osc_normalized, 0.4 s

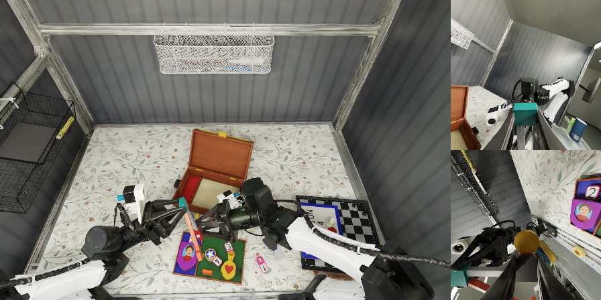R 172 13 197, -3 95 -31, -36 -30 -88, 33. L 179 58 297, 31 -87 39, -90 -13 42, 31. Camera -122 -49 882, 63 -1 -77, -2 -100 0

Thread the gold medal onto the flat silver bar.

[0.023, 0.019, 0.056, 0.000, 0.000, 0.000, 1.00, -0.003, -0.001, 0.002, -0.002, -0.006, 0.006, 1.00]
